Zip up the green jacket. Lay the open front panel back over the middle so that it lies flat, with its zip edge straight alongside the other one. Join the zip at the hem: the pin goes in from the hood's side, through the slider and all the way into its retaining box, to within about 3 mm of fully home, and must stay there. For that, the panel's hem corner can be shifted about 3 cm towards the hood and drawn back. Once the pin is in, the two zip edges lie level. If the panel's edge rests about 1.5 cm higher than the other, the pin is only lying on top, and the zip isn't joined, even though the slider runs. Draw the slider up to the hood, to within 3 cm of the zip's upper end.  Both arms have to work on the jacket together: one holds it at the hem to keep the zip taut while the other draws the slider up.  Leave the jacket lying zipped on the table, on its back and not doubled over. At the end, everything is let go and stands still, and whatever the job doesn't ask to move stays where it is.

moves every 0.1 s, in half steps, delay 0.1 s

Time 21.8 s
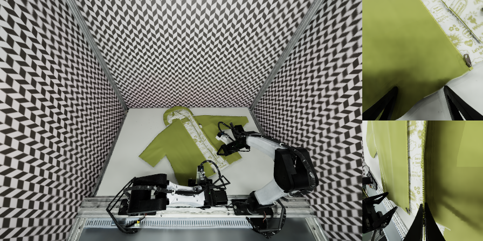C552 R557689330443582499574551544002 L523696293502578563600498500085

R489496484517512452499 L491510492494496501500
R491498484517512454499 L492512490492496501500
R491500484519512455499 L492512490492496501500
R493500484518512459499 L492512490492496501500
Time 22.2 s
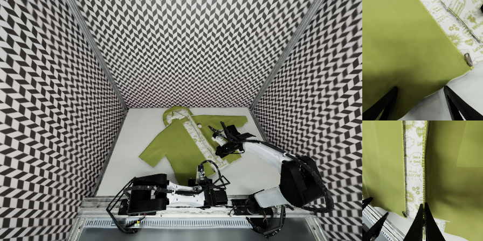C552 R554688328468594511584522550002 L523696293501577564600498500085

R494498487519512463499 L492512488492498501500
R498498489513512476514 L492512488492498501500
R501498492508510487513 L492514488492496501500
R501498492505506495509 L496510491492496501500
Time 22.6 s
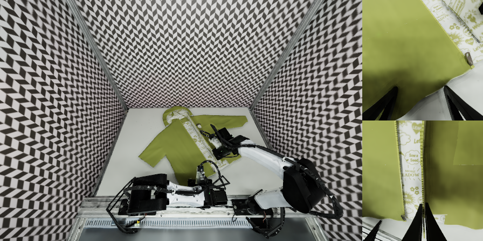C552 R555689328487597520589503545014 L523696293501578563600499500085

R488496486 L496508491494496501500
R481496482499492506500 L495510493494496501500
R477496480499488508500 L495510493494496501500
R466496475495490515508 L495508493494496499500
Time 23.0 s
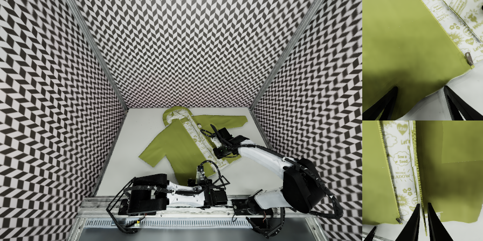C552 R556689329490597522591500541014 L523696293501578563600499500085

R453496471492490523508 L496508491494496499500
R442500471488492530514 L496508491494496499500
R440504473485496536510 L495510493494496499500
R453502481491496529505 L495510493494496499500
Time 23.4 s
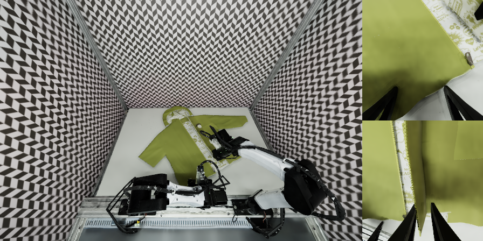C552 R552690325481597516590510543031 L523696293501578563600499500085

R454506485490496531509 L496508491494496499500
R456508488490496531509 L496508491494496499500
R457510488490496531505 L495508493494496499500
R465506493493496525500 L495510493494496499500
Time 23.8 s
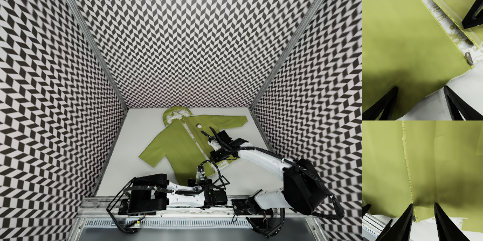C552 R547691322471595511588522543040 L523696293501578563600499500085

R470510496494496521500 L495510493494496499500
R476514500495496517500 L496508491494496499500
R478518500495496515500 L496508491494496499500
R480522498495496513500 L495510493494496499500
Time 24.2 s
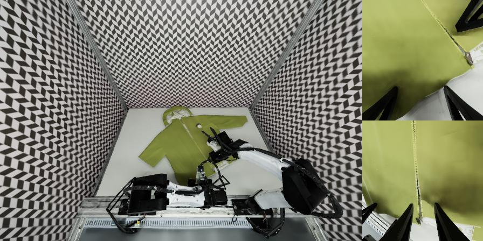C552 R545692321465593510586528542040 L523696293501578563600499500085

R480520498495498513500 L495508493494496499500
R482518499496498511500 L496510491492496499500
R482518499496496511500 L496510491492496499500
R484518499496496509500 L496510491492496499500
